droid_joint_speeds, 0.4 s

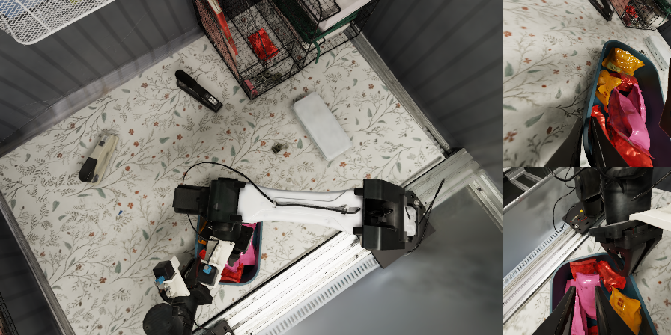R joints 51 125 105 -68 -47 -77, 170 105 124, -57 47 -67, 73 66 -15, 23. L joints -24 35 12 -19 10 -13, 197 183 68, 58 -47 -66, -35 -88 32, 9. Camera 231 -6 774, 13 -9 -99, -55 -84 0

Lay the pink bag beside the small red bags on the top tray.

[0.00, 0.00, 0.00, 0.00, 0.00, 0.00, 0.79, 0.00, 0.00, 0.00, 0.00, 0.00, 0.00, 0.94]
